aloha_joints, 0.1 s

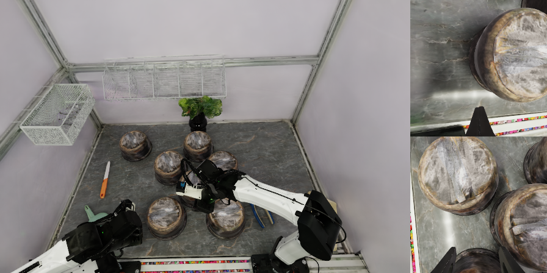R joints 49 84 62 -41 -16 -26, 196 -9 126, 8 51 -85, 98 -20 -2, 51. L joints -57 33 32 -65 -14 -59, 110 200 98, 39 -22 -89, 3 -97 25, 0. Camera -135 -46 893, 66 -1 -76, -5 -100 -2
[-0.999, 0.584, 0.567, -1.128, -0.237, -1.029, 0.00, 0.856, 1.472, 1.081, -0.709, -0.272, -0.447, 0.55]

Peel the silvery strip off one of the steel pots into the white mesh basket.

[-1.246, 0.637, 0.611, -1.074, -0.408, -1.374, 0.00, 0.886, 1.529, 1.119, -0.650, -0.328, -0.530, 0.54]
